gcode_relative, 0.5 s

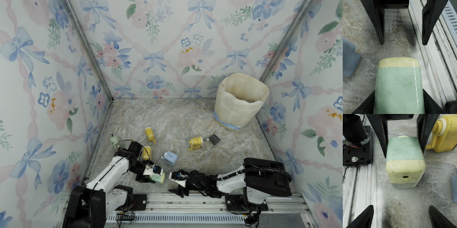R 87 71 43, 18 84 -52, 98 -21 -1, 76. L 114 167 64, -12 -64 -75, -98 21 -2, 54. Camera -123 75 882, 63 0 -78, 0 -100 0

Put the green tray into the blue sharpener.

T1 G91 G1 X0.6 Y0.2 Z0.2 A0.0 B0.0 C0.0 S76.2
T2 G91 G1 X0.7 Y-0.1 Z0.8 A0.1 B-0.3 C0.1 S39.9
